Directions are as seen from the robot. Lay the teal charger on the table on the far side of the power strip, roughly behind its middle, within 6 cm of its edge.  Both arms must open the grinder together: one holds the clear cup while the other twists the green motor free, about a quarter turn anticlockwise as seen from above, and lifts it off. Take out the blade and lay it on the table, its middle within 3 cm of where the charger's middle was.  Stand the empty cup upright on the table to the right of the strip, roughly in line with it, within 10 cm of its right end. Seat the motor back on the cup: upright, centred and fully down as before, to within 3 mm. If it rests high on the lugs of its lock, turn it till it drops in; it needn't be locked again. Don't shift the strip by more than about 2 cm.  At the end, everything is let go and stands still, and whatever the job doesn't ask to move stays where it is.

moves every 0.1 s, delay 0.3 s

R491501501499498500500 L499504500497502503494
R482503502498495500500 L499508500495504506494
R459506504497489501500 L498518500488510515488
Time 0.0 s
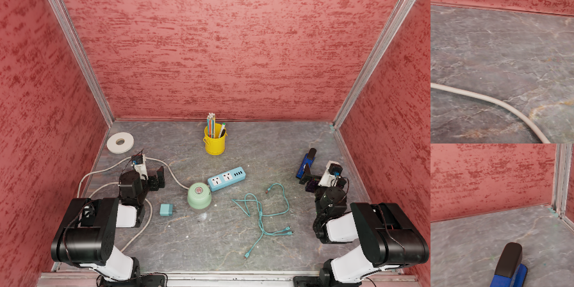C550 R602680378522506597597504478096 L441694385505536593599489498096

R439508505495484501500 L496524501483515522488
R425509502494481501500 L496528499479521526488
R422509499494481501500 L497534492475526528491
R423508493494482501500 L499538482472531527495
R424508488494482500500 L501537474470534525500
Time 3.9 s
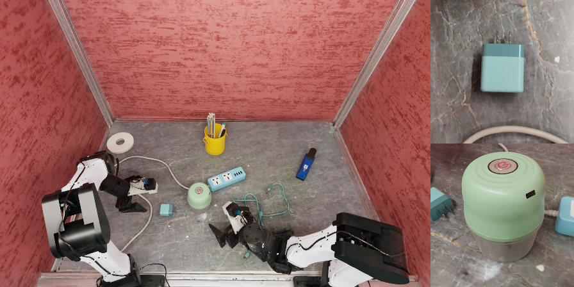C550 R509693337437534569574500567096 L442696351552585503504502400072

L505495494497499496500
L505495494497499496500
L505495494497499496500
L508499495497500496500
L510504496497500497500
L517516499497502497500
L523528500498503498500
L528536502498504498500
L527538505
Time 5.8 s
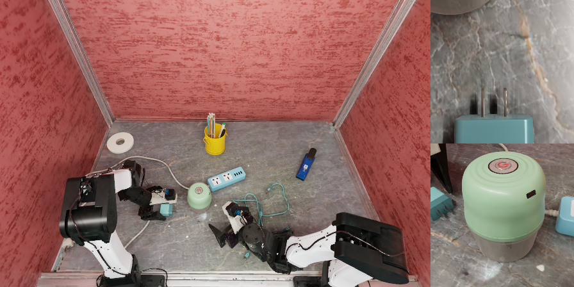C550 R509693337437534569574500567096 L457715351555584499499499400072

L504505497499500499494
L504505497499501499494
L504505496498501499488
L504504497498501499488
L504504497499500499488
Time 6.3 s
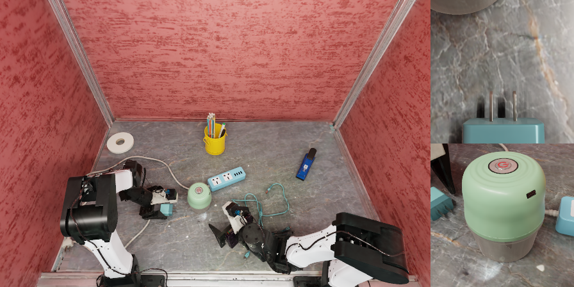C550 R509693337437534569574500567096 L457715352555584500500500400067

L504503497499500499488
L504503497499501499488
L504503497499501499488
L504503497499501499488
L504503497499500499488
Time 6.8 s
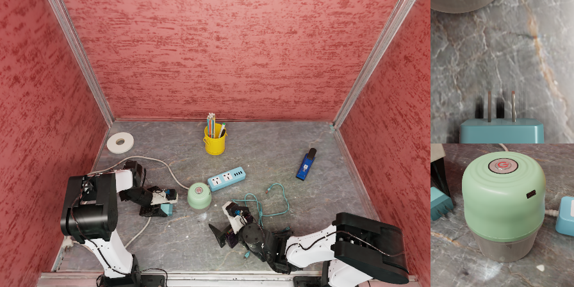C550 R509693337437534569574500567096 L457716351555584500500500400043

L504503497499500499494
L503503497499500499494
L503503498499500499494
L503503497499500500504
L503503497
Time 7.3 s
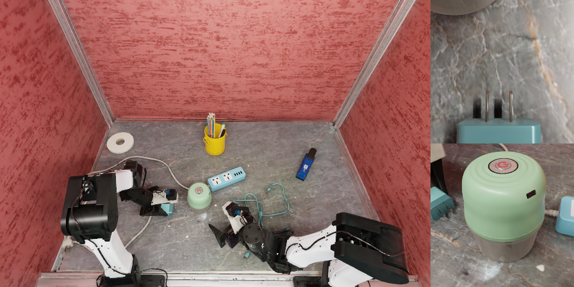C550 R509693337437534569574500567096 L457716351555584500500500400041

L503503497
L502503497
L502503497
L501503497
L501503497
L501503497
L501503497
L501503497
L501503497
L501494499
L500485500500500500500
L499465501
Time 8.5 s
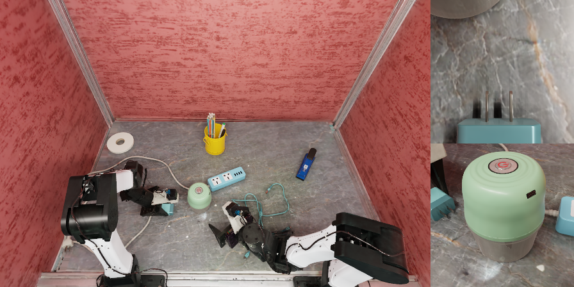C550 R509693337437534569574500567096 L458716351555583500500500400041

L498445503
L502436516
L506439521501498500500
L515460538497495500500
L523477552495492500500
